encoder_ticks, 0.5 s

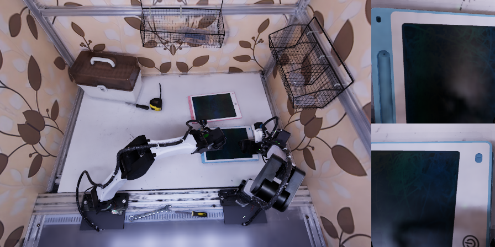R joints -36 76 28 -19 -34 -33, 254 -374 35, 59 27 -76, 14 -96 -22, 92. L joints -67 133 104 -38 -16 -67, 255 -173 37, 39 -25 -89, -1 -96 27, 92. Camera -117 -44 930, 48 -2 -88, -3 -100 0
1637,2918,2367,1830,1665,1676,92,1283,3556,3232,1610,1869,1291,92

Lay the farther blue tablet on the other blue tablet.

1649,2915,2358,1766,1598,1678,92,1278,3543,3229,1661,1889,1291,92
